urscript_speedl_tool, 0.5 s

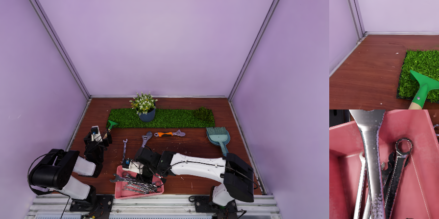R -132 764 233, -55 83 0, 13 8 99, 34. L -396 772 479, -28 14 95, 96 12 26, 93. Camera 886, -1 76 65, 100 1 0

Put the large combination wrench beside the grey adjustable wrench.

speedl(in_tool([-0.014, -0.007, 0.028, 0.00, 0.01, -0.05]), a=5) # right
rq_move(161) # right
speedl(in_tool([0.000, 0.000, 0.000, 0.00, 0.00, 0.00]), a=5) # left
rq_move(0) # left
